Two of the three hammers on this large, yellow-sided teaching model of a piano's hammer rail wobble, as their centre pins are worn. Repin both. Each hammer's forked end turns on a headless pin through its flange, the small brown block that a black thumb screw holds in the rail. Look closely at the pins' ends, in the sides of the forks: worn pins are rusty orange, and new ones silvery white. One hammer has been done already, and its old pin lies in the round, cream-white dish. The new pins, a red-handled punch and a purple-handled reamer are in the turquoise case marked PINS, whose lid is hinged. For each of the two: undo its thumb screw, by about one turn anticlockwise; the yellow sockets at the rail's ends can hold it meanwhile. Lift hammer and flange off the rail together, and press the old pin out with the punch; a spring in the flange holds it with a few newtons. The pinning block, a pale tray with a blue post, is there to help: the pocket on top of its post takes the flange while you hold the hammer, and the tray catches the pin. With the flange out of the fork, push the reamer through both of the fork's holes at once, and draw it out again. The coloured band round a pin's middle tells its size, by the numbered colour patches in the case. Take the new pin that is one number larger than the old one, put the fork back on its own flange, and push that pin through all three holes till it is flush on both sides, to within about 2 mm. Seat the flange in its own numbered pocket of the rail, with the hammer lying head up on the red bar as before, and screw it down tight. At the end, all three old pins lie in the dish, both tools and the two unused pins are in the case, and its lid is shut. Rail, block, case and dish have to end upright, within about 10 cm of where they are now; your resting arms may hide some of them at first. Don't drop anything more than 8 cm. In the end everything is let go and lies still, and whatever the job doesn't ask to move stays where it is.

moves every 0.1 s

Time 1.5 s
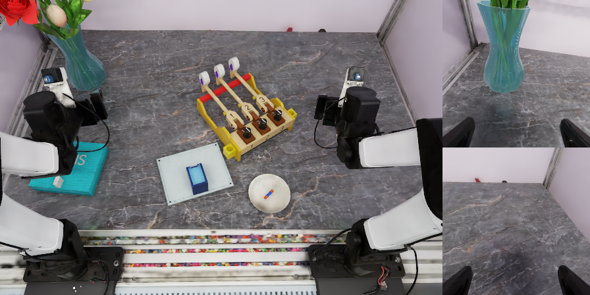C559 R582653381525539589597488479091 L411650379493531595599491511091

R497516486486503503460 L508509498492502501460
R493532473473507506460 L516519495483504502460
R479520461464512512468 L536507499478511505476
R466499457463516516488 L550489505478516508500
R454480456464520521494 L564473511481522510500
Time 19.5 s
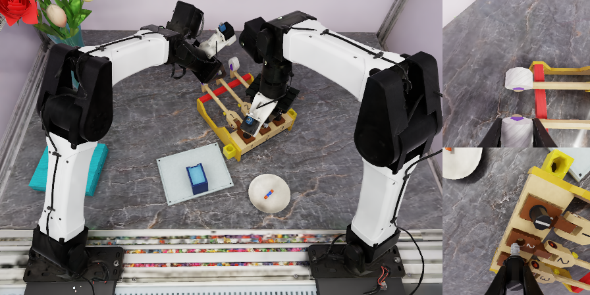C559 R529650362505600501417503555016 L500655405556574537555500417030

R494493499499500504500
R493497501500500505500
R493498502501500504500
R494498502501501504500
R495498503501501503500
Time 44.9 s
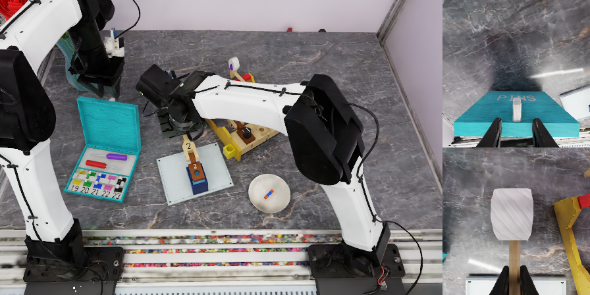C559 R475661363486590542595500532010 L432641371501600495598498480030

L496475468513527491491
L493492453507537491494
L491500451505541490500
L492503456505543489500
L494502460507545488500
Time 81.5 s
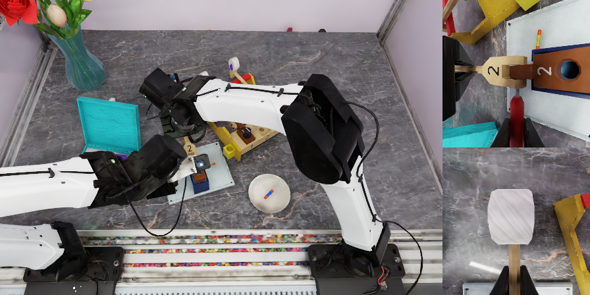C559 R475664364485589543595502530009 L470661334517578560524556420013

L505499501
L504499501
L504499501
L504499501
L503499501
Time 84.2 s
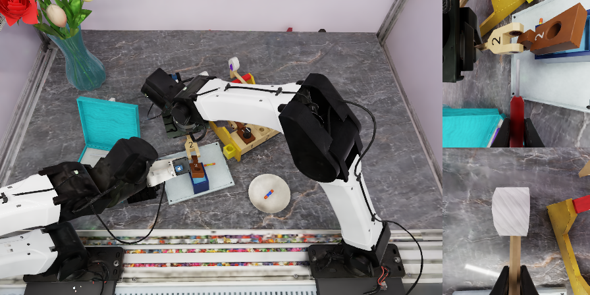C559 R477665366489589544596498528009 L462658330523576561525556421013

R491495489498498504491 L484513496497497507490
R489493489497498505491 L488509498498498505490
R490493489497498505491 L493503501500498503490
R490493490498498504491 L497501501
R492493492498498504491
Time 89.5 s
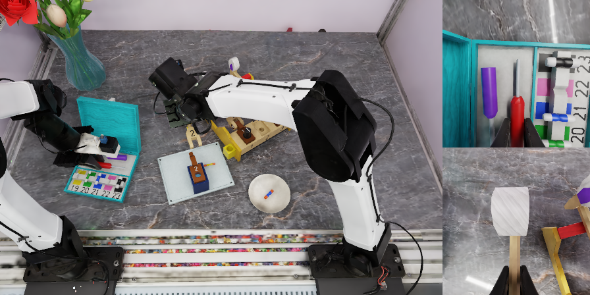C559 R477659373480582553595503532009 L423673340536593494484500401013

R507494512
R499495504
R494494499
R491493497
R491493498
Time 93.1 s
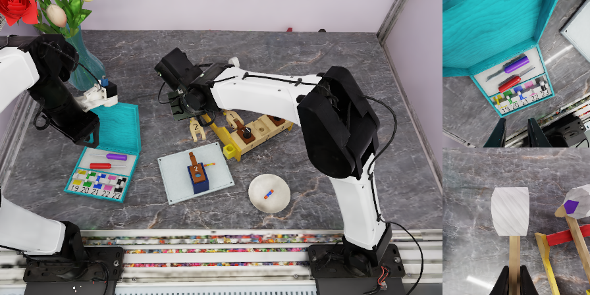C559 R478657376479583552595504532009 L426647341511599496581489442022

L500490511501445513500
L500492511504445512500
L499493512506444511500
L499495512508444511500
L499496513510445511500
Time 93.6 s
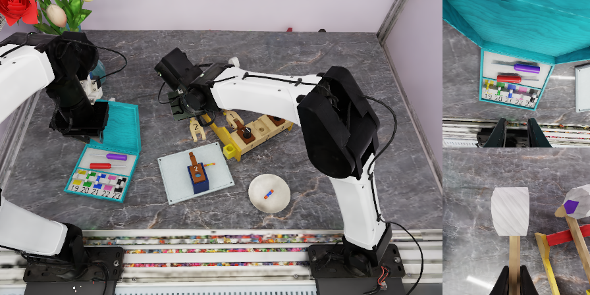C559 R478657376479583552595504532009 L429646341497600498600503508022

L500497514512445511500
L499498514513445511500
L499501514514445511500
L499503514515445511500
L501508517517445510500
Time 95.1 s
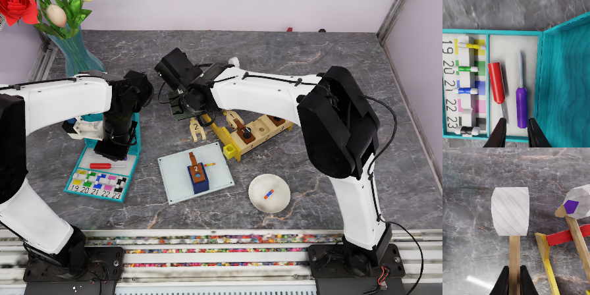C559 R478657376479583552595504532009 L434667344471596504517501599022

L496501506503500503500
L496501505502500503500
L496500505502500503500
L496501504501500503500
L497501503
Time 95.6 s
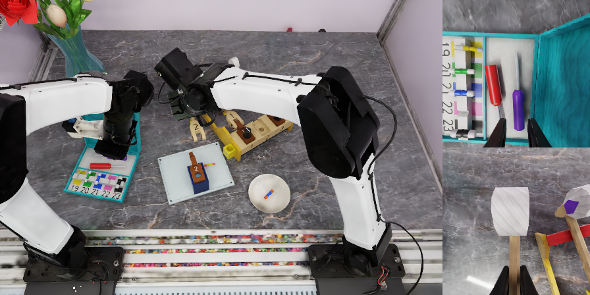C559 R478657376479583552595504532009 L433667345469595505517500599022

L499501502
hold
hold
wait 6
L501501502501500500500
L502504502502500500500
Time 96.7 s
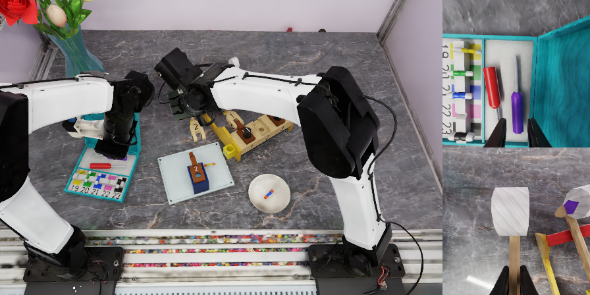C559 R478657376479583552595504532009 L433668346468595506516500599022

L502507502
L502510500
L500513498
L499515496
L498514494
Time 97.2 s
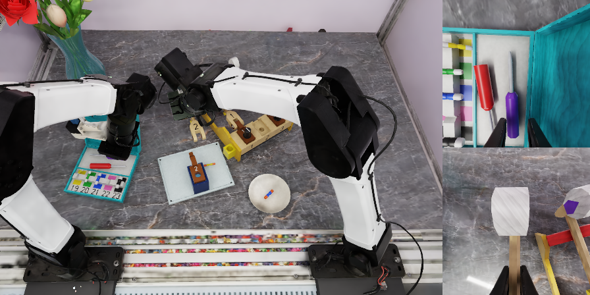C559 R478657376479583552595504532009 L434671347468595507516498599022

L497513493
L498509494
L498506495
L499504496
L498504495
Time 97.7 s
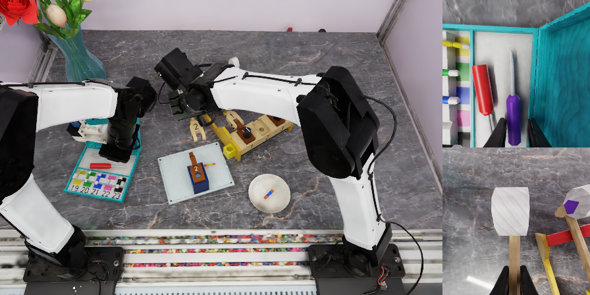C559 R478657376479583552595504532009 L434672347469595508516497599022

L498504495
L498504494
L498503495
L498502496
L499502496
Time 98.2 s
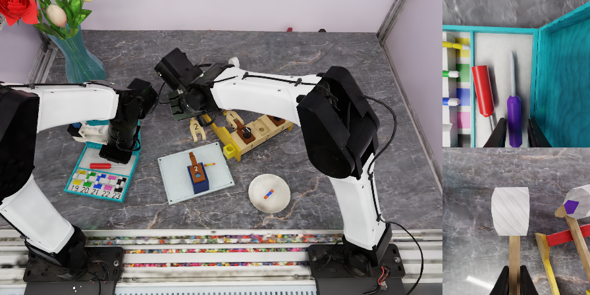C559 R478657376479583552595504532009 L433673346467594509517497598022

L500502496
L500502496
L500502496
L500502496
L500502496
L500502496
L500502496497500500500
L500502496497500500479
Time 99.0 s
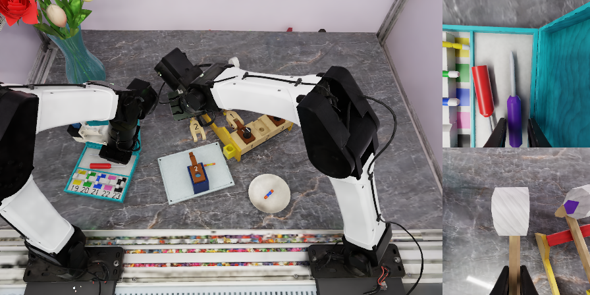C559 R478657376479583552595504532009 L433673346467594509517497598017

L500502496497500500479
L500501496497500500488
L500501497497500500488
L500501497497500500488
L500501497
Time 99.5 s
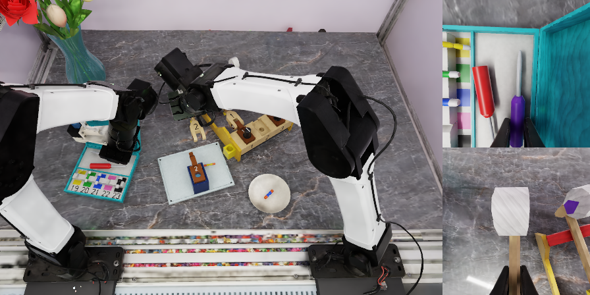C559 R478657376479583552595504532009 L433673346467594508517497599013

L500501497
L500501497
L500501497
L500501498
hold
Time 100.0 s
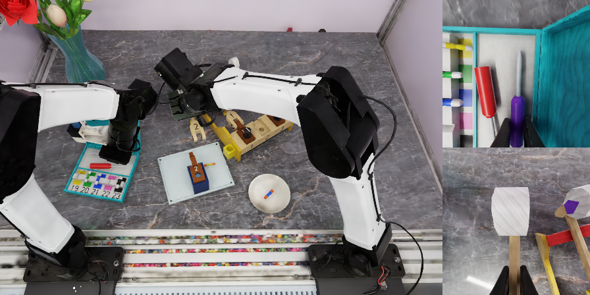C559 R478657376479583552595504532009 L433673346467594507517499599013

hold
hold
L498493494497500500490
L496484488495500501490
L496469489495500501490
L497455496
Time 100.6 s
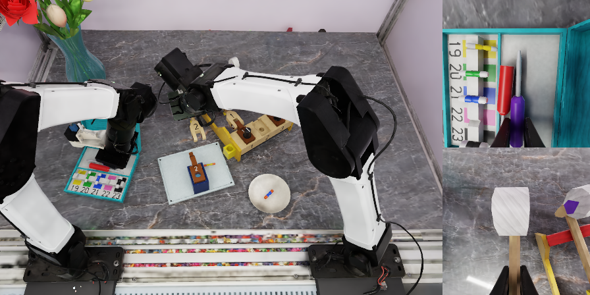C559 R478657376479583552595504532009 L432671340466594496517510598013

L498442507506500501490
L498437511509501500490
L497453509509501501490
L497470507507501501490
L497483506506501502490
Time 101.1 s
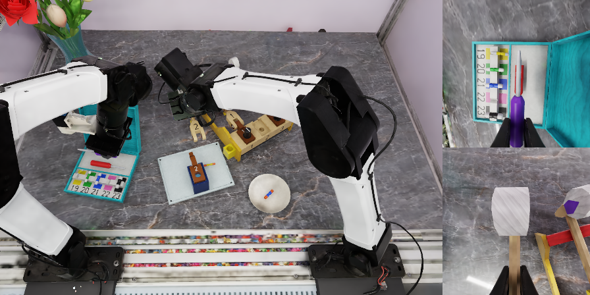C559 R478657376479583552595504532009 L432658339466594496517510598013

L498485510508501501490
L499486513509501501490
L500486514510501500490
L500487514509501500490
L500489513508500501490
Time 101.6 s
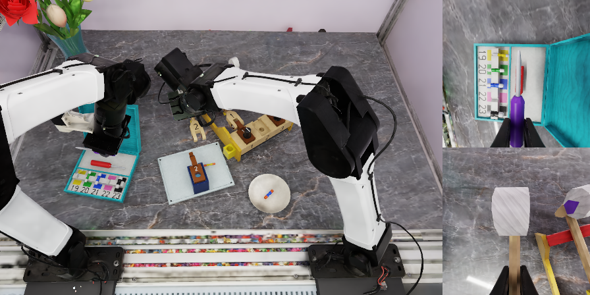C559 R478657376479583552595504532009 L432655340467594499517507598013

L500494510506500501490
L499499506503500501490
L500501503
hold
hold
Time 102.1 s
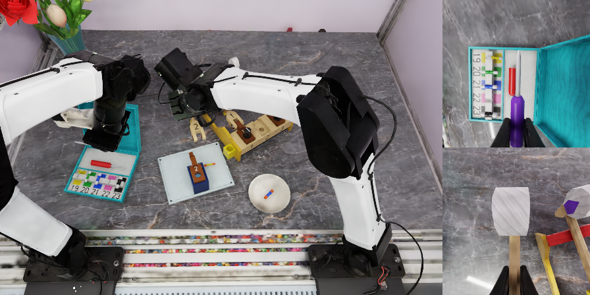C559 R478657376479583552595504532009 L432654342466594503517503598013

hold
hold
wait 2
L501501499498506498490
L503502499497512496490
L505501495496526493490
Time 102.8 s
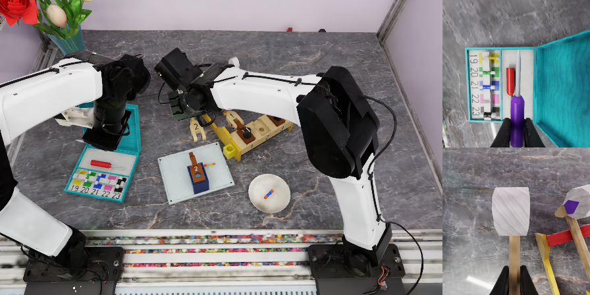C559 R478657376479583552595504532009 L432654343467594505523503597013

L507502491494536491490
L507501488494545491490
L507501489494550491490
L507502489496553493490
L508501490498554495490
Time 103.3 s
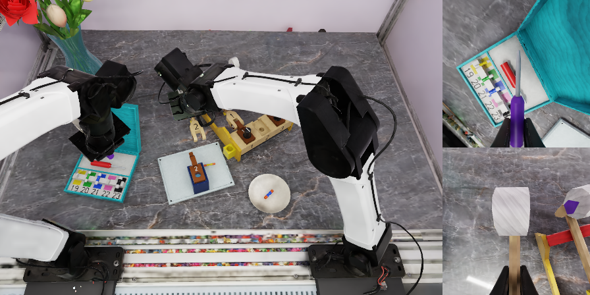C559 R478657376479583552595504532009 L433653338480597514569504572013

L510501492500555497490
L512501494502555499490
L513501497505555501490
L515501498507555503490
L517499501510554506490
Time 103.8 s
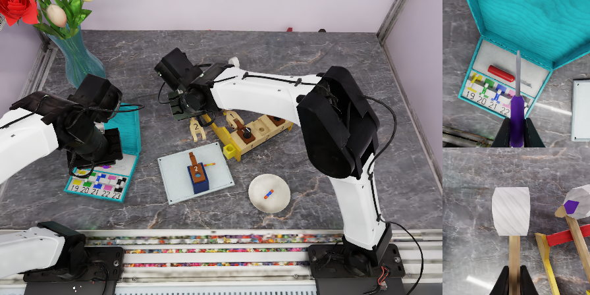C559 R478657376479583552595504532009 L434653333490596525597504524013

L519498505513553508490
L520497508517551512490
L520496510519548515490
L522494513522546518490
L523493516524543519490
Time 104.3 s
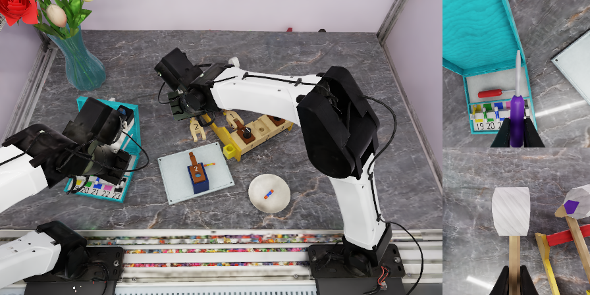C559 R478657376479583552595504532009 L441653332499588547589522459013

L526491520526541521490
L528489522527540521490
L533488526527538522490
L535488528528536523490
L535490526525531521490
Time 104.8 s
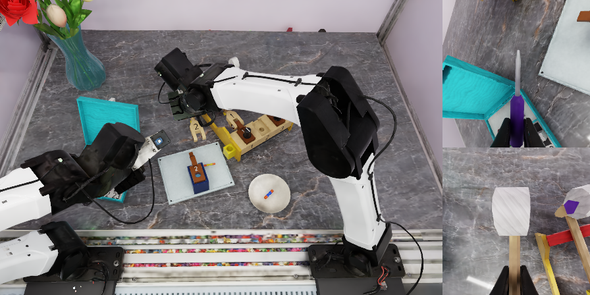C559 R478657376479583552595504532009 L451653336505574567548557433013

L533492524522527519490
L530495520516519513490
L529497516511513508490
L526501512506508503490
L524503509503505501490
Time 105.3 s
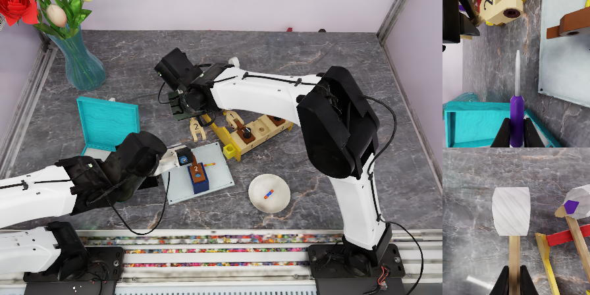C559 R478657376479583552595504532009 L459656340506568573520571432013

L519498508503502498490
L516493508504502496490
L513488509505501494490
L513487509505500493490
L512488508504501494490
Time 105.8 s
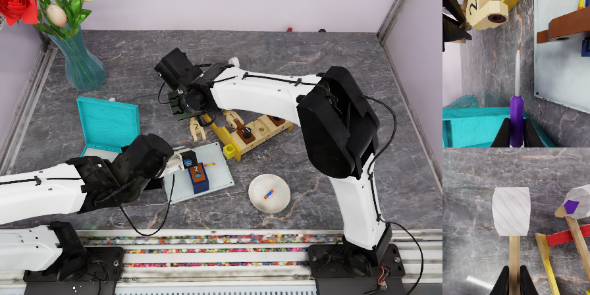C559 R478657376479583552595504532009 L460658340506568573518571432013

L512488508504501494490
L510490506503501494490
L508494504502501496490
L504498501
L503500500
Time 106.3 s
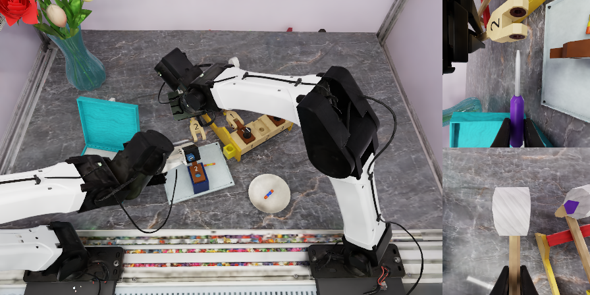C559 R478657376479583552595504532009 L463655342509565575521573435013

hold
hold
hold
hold
hold
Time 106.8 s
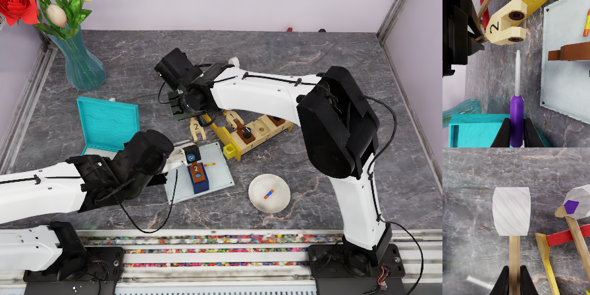C559 R478657376479583552595504532009 L463655342510565575521572434013

hold
L500500500
L501499501499499502490
L503498502
L504497502
hold
L497501499
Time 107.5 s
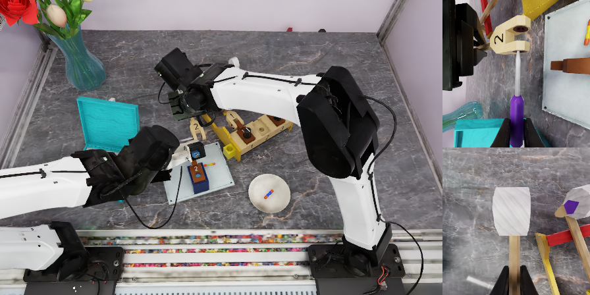C559 R478657376479583552595504532009 L466654343510566575520572434013

L496502498
L496502498
L496502499
L496502499
L496502499
L497501499
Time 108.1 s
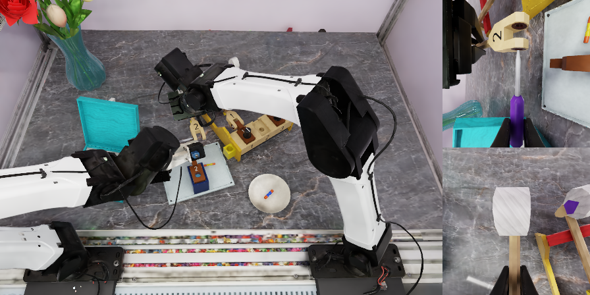C559 R478657376479583552595504532009 L465654343509566574520572433013

L498501499
hold
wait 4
L501500500
L502500501
L503500501
